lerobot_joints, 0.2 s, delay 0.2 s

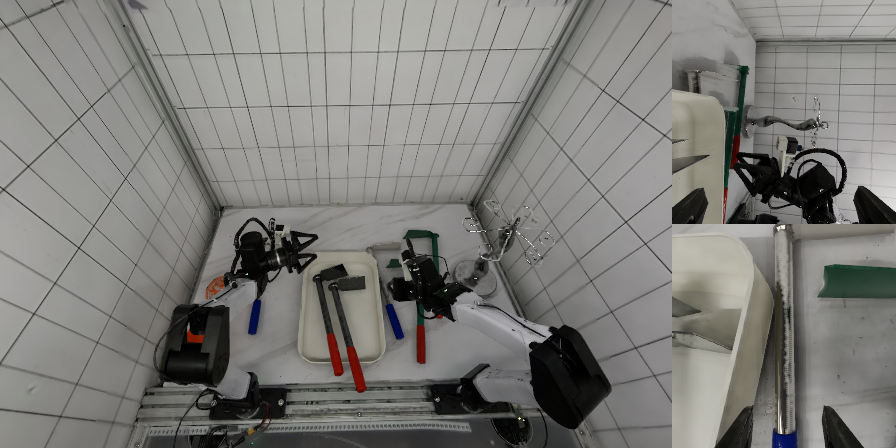R joints 29 76 41 -15 -2 24, 301 -136 93, 54 32 -78, 18 -95 -27, 41. L joints -5 90 45 31 60 -77, 372 125 215, 40 -91 -11, 3 -11 99, 91. Camera -106 59 896, 64 -1 -77, -2 -100 -1
{"right_j1.pos": 28.6, "right_j2.pos": 76.0, "right_j3.pos": 40.7, "right_j4.pos": -15.0, "right_j5.pos": -1.7, "right_j6.pos": 23.8, "right_grip.pos": 44, "left_j1.pos": -5.1, "left_j2.pos": 89.7, "left_j3.pos": 44.8, "left_j4.pos": 31.2, "left_j5.pos": 60.4, "left_j6.pos": -77.4, "left_grip.pos": 98}

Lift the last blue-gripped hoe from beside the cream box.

{"right_j1.pos": 32.4, "right_j2.pos": 84.7, "right_j3.pos": 33.8, "right_j4.pos": 3.1, "right_j5.pos": 0.9, "right_j6.pos": 27.4, "right_grip.pos": 46, "left_j1.pos": -5.1, "left_j2.pos": 89.7, "left_j3.pos": 44.8, "left_j4.pos": 31.2, "left_j5.pos": 60.4, "left_j6.pos": -77.4, "left_grip.pos": 100}
